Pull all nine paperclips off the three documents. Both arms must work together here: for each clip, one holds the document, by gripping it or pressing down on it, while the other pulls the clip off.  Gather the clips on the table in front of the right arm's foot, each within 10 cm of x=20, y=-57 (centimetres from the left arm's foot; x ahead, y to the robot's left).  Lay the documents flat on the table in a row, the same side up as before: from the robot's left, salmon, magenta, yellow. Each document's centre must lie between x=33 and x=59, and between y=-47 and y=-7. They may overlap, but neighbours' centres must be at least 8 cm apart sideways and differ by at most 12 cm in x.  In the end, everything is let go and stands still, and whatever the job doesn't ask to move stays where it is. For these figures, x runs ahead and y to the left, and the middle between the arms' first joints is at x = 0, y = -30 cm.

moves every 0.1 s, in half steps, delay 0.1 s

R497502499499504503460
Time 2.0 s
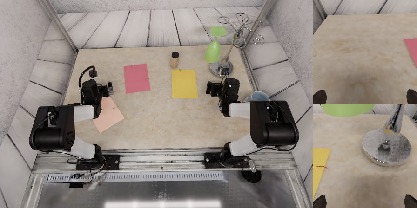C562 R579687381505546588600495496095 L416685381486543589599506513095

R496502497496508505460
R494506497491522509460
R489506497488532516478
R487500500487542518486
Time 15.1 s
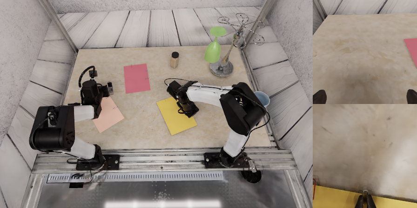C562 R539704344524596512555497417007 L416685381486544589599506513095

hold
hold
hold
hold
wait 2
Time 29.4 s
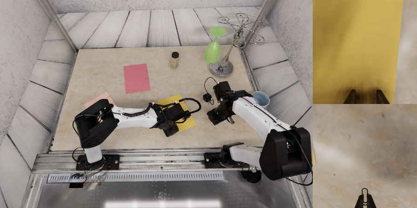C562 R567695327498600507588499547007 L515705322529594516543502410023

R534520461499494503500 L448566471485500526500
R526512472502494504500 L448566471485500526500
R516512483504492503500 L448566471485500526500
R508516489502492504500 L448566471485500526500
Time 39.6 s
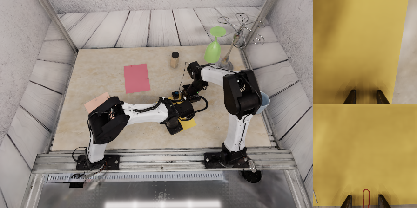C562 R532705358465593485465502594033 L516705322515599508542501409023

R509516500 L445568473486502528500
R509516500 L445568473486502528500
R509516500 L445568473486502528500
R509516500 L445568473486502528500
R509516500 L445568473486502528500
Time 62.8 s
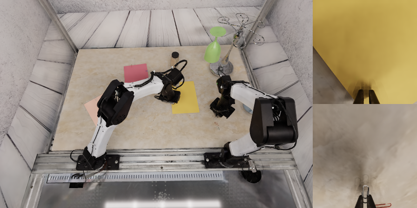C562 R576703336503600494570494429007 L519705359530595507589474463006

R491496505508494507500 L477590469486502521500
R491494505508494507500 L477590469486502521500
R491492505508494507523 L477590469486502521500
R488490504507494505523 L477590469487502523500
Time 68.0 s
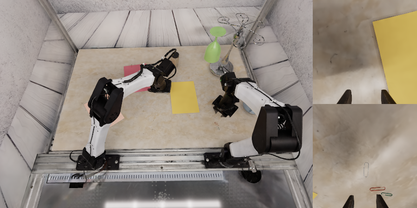C562 R575695336501600497571497430029 L503696375519594528597486482034

R497494504 L437488577523488508500
L438488579523488508500
L437488577523488508500
L437490577521488509500
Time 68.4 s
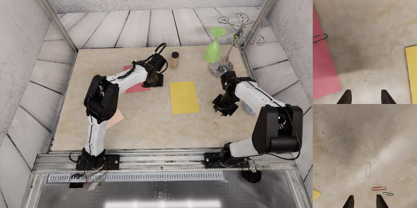C562 R575694337500600498571498430029 L493695385514593535599490489034

L435492578521488509500
L436496580521488509500
L437498582521488509500
L438500583522486511500
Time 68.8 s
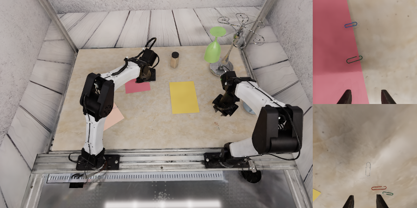C562 R575694337500600498571498430029 L482694395508590542600492496034

L439504585520486512500
L441508589520486512500
L439512590517486511500
L436514587517486511500
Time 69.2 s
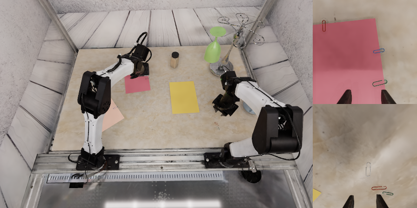C562 R575694337500600498571498430029 L471692405502587550600495504034

L436514584517488511500
L457512564515492510500
L466516559512494509500
L474520557510496510500
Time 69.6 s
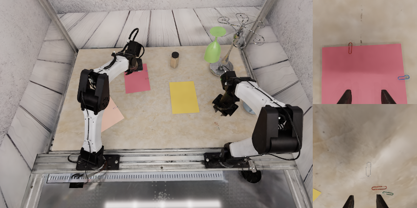C562 R575694337500600498571498430029 L461693414496584554599497512034

L474522557509496509500
L469524553509496509500
L472524545508496507500
L481520540508498507500
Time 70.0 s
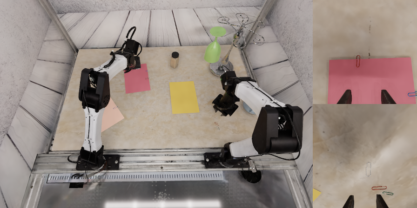C562 R575694337500600498571498430029 L457694420494583556599498514034

L488518536507500508500
L489520535506500506500
L489522535506500506500
L486526533506500506500
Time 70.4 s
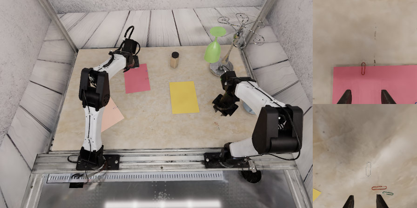C562 R575694337500600498571498430029 L455695422493582557599499514034

L486526533506500506500
L493524529505500504500
L496520527505500504500
L501518522505500504500
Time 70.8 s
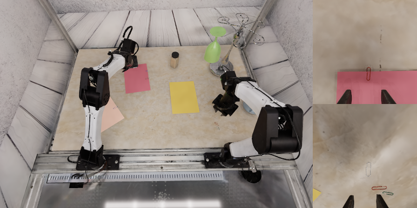C562 R575694337500600498571498430029 L453696424492582557599499515034

L502516521505502504500
L501516520503502505500
L501516520505502504500
L501518520505500504500
L501520518
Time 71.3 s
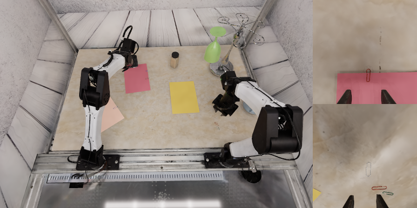C562 R575694337500600498571498430029 L453696424492581558599499515034

L501520518
L501520518
L501520518
L501520518
L501520518
L501520518
L501520518
L501518515
L500510509
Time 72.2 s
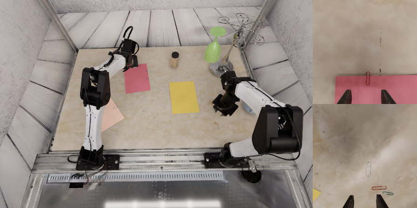C562 R575694337500600498571498430029 L453698426491581558599500515034

L501498506
L501492506
L503492505
L502494504
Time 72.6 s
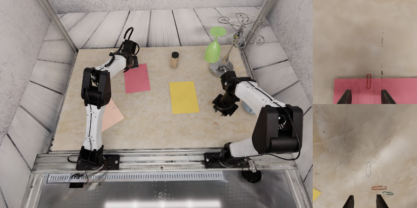C562 R575694337500600498571498430029 L453699426491581558599500515034

L502494504
L502494504
L502494504
L502494504
L502494504
L502504504501506502500
L503514505501510502500
L503524505501514502500
L503536501500516500500
L500538496497512499500
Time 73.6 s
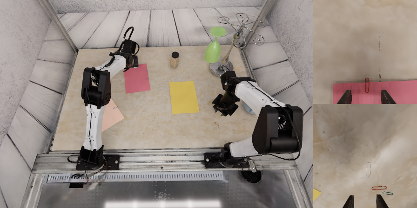C562 R575694337500600498571498430029 L453698428492579561599501512034

L500542491496508500500
L502536492497506499500
L503536489
L502538487
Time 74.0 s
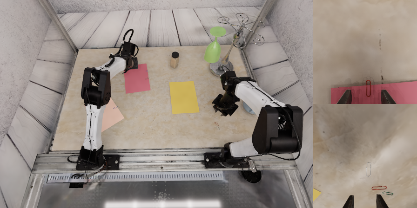C562 R575694337500600498571498430029 L453702428493579561600502508034

L502536487
L501536490
L501532490
L501530490495502498500
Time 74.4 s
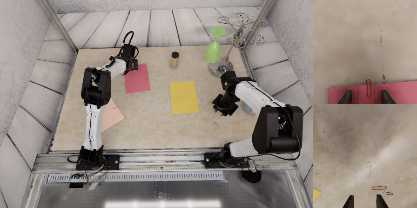C562 R575694337500600498571498430029 L453704427494579561600502508034

L501526488495502498500
L501526488495502498500
L502526487493502499500
L501526486493502499500
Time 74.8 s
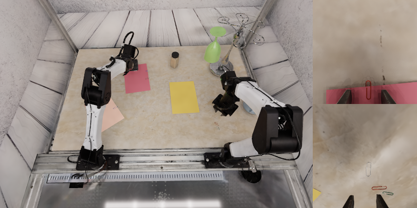C562 R575694337500600498571498430029 L453705428494578562600501508034

L501526486493502499500
L501526486493502499500
L500526487493502499500
L501526486493502499500
L501524486493502499500
L500524487493502499500
L501524486493502499500
L501524486493502499500
L501524486493502499500
L501524486493502499500
L502524487493502499500
L500524487493502499500
L500524487493500499472
L500524487493500499472
L499524485493500499486
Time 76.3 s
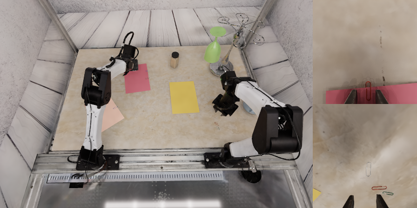C562 R575694337500600498571498430029 L453705428494578563600501508014

L499524485491500500500
L499524485491500500500
L499524485491500500500
L499514485491500500506
L498502488491500500500
L500476491491500500500
L500450496491500500500
L501436493493502499500
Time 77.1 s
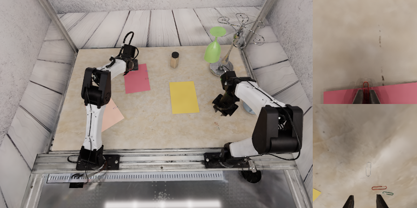C562 R575694337500600498571498430029 L453704428495579561600501507007

L503426494
L513442466497504499500
L522444440
L532440424506506499500
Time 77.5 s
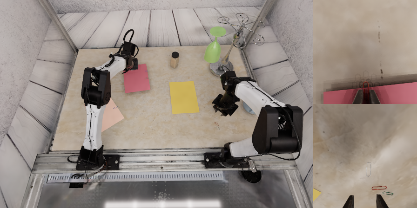C562 R575694337500600498571498430029 L453703424494583556600502507007

L542434423512506496500
L547430440518504495500
L543432445520502494500
L538438443520500494500
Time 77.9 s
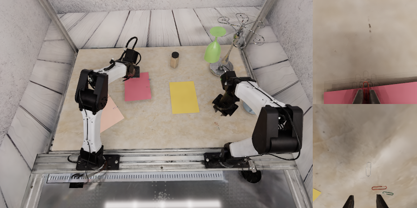C562 R575694337500600498571498430029 L458703409496585553600503501007

L534442445518498495500
L536440444518498495500
L538442443518498495500
L535444443518498495500
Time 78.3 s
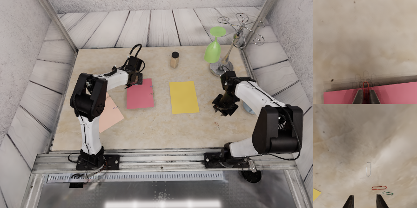C562 R575694337500600498571498430029 L462702397498584554600504498007

L534448441517498493500
L534450441517496493500
L532452442515496494500
L534454441515496494500
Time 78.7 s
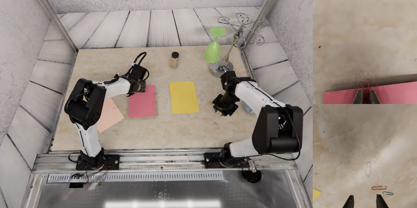C562 R575694337500600498571498430029 L467701384499584554600504496007

L534454436515496494500
L529458439515496494500
L529460436514496492500
L531460436512496493500
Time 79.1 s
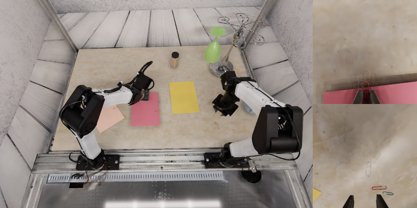C562 R575694337500600498571498430029 L473701372500583555600504493007

L529462439512494493500
L530464434512494493500
L523470433511494494500
L518474436509494495500
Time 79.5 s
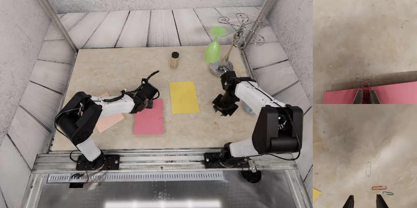C562 R575694337500600498571498430029 L479700360503582557599503490007

L509474461507492496500
L503482471507490496500
L501488477507492496500
L500494475508492498500
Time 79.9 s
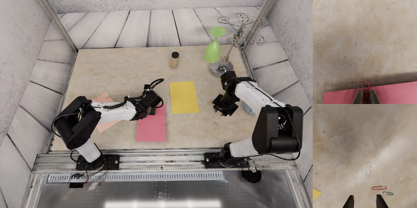C562 R575694337500600498571498430029 L481701353503582557599503490007

L504488482507494496500
L504486495511494494500
L502488504511494494500
L500494504509494495500
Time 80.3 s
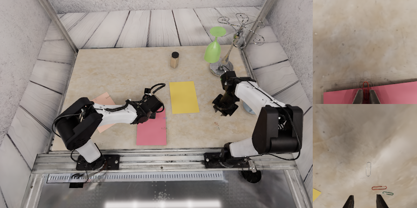C562 R575694337500600498571498430029 L481703349503582557599503490007

L503496505507496496500
L503498505507496496500
L502502504506496499500
L499502503506496499500
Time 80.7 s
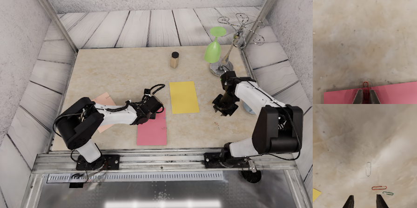C562 R575694337500600498571498430029 L482704350504581558600502491007

L499500503504496500500
hold
hold
hold
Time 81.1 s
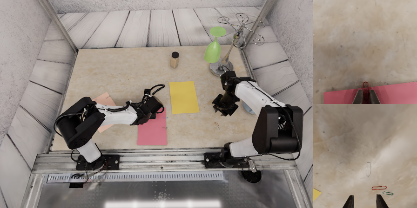C562 R575694337500600498571498430029 L482704350504580560600502491007

hold
hold
L496500497
hold
hold
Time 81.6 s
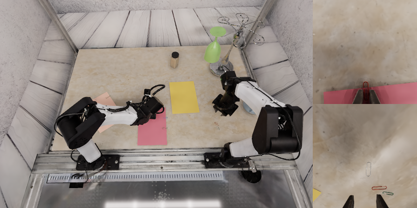C562 R575694337500600498571498430029 L482704350503580560600502492007

hold
hold
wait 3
R500500500502498499500 L497500499500500500516
R500500500502496499500 L499500498500500500516
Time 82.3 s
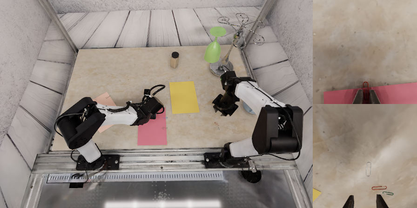C562 R575694337500600498571498430029 L482704350503580560600502493009

R500500500504492498500 L497488499500500500511
R502502499505486497500 L499474498
R502504499507482496500 L500452496498502501500
R503506496507478496500 L502432492497504499500
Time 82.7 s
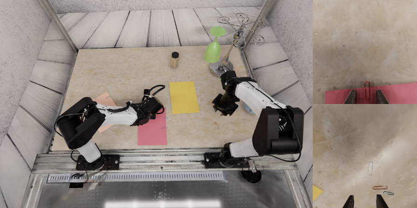C562 R575693337500600501573500432029 L481704350502580560600503493022

R503508494504478495500 L511428483499516498500
R506510494504478495500 L519436472498526496500
R506510494506476494500 L519458451491540500500
R506510494505476493500 L516478437487550505500
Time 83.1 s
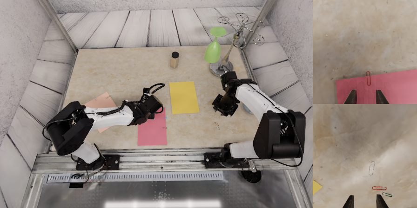C562 R575693337500600504579502439029 L481697347504581559599504488022

R506508494505476493500 L512490425484556509500
R505508497505476493500 L515492422484560509500
R495510498505476493505 L518488424485562506500
R484510500508476493505 L518488424484562504500
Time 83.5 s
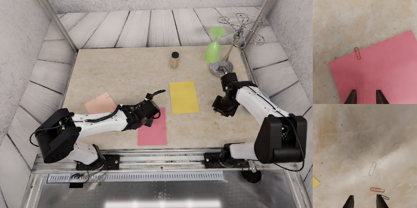C562 R574693337501600507585503448030 L481696336513585550593507464022

R456510503508478493500 L518488429486558503500
R437508505506482494500 L518488431486556503500
R436508507506488494500 L516488441488546502500
R435506510504494495500 L514488447489544501500
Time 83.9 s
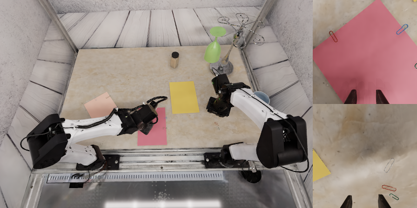C562 R566693337501599511592503462033 L482696326521589540580507441022

R434506517506498494500 L514488447489542501500
R424504523506498494500 L514488445489542501500
R446502522507502496500 L512488459492532498500
R446502522507504496500 L512488459492532498500
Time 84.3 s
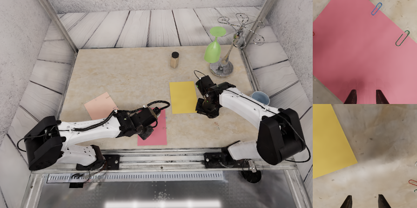C562 R553693337501599512595503469033 L483696319523592531568507427022

R442502522508502493500 L513486457492534498500
R424502523508498493500 L515486449490540499500
R444504519507500496500 L515484460492532498500
R448504521507502496500 L513490466493528495500
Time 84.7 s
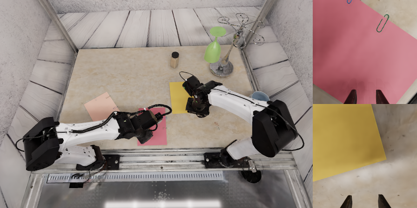C562 R542693338501599514596502474033 L483697313525594523557505418022

R443504521506500494500 L514492467493528495500
R422504524508496493500 L516496462493530495500
R443506517506498494500 L515494469494524494500
R447506515506500494500 L514504479494518494500
